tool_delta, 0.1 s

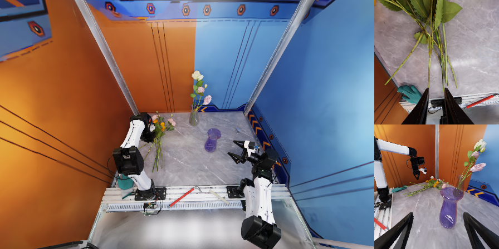R 272 626 336, -83 2 56, 56 -1 83, 93. L -274 719 438, 1 100 2, 99 -1 -13, 29. Camera 878, -1 77 64, 100 1 0

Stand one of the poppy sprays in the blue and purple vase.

R500500500 L509496509500505501499
